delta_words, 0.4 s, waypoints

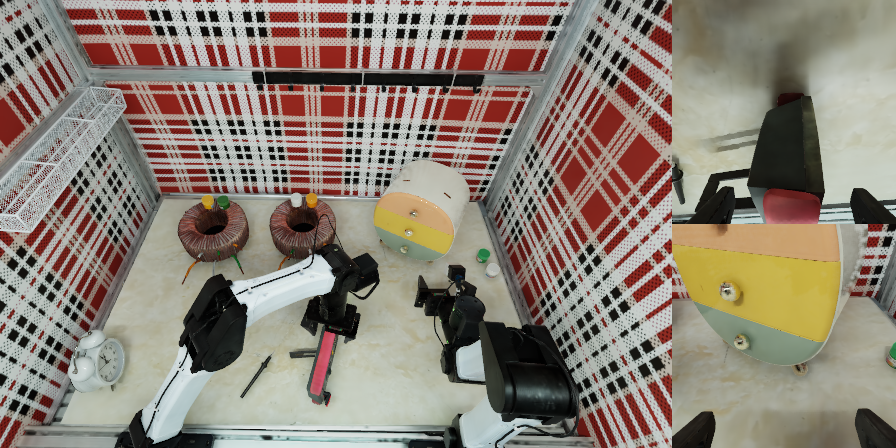R 271 774 485, -1 23 97, 100 1 1, 86. L -4 808 355, -5 99 -16, 97 1 -25, 70. Camera 887, 1 76 66, 100 -1 0

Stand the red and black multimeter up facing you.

R right 0 L left 3 down 4 away 1 tipaway 0 close 1
